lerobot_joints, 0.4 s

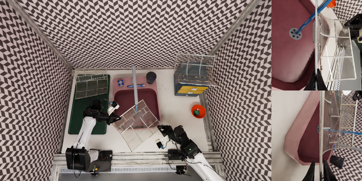R joints 33 34 25 -27 -17 -96, 180 -133 154, 49 66 -57, 42 39 82, 12. L joints -6 85 59 -59 56 32, 247 143 167, -3 -83 -55, -64 -41 65, 1. Camera 89 27 1150, 35 0 -94, -1 -100 0
{"right_j1.pos": 32.6, "right_j2.pos": 34.1, "right_j3.pos": 25.0, "right_j4.pos": -26.7, "right_j5.pos": -16.5, "right_j6.pos": -96.3, "right_grip.pos": 13, "left_j1.pos": -5.8, "left_j2.pos": 84.6, "left_j3.pos": 59.4, "left_j4.pos": -58.9, "left_j5.pos": 56.0, "left_j6.pos": 32.4, "left_grip.pos": 1}

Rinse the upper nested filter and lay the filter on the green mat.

{"right_j1.pos": 32.8, "right_j2.pos": 33.5, "right_j3.pos": 25.0, "right_j4.pos": -26.5, "right_j5.pos": -15.2, "right_j6.pos": -96.1, "right_grip.pos": 0, "left_j1.pos": -5.7, "left_j2.pos": 84.6, "left_j3.pos": 59.4, "left_j4.pos": -58.8, "left_j5.pos": 56.1, "left_j6.pos": 32.3, "left_grip.pos": 0}
